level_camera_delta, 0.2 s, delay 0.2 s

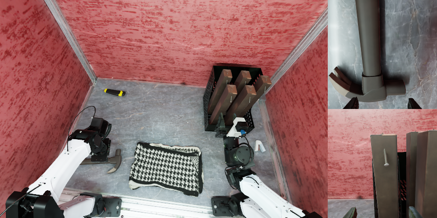R 268 595 325, 5 -16 99, 100 5 -5, 50. L -287 761 213, -7 100 6, -2 -6 100, 52. Camera 853, -1 85 52, 100 1 0

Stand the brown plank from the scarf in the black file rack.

R502534486480503494501 L504484487492498507501
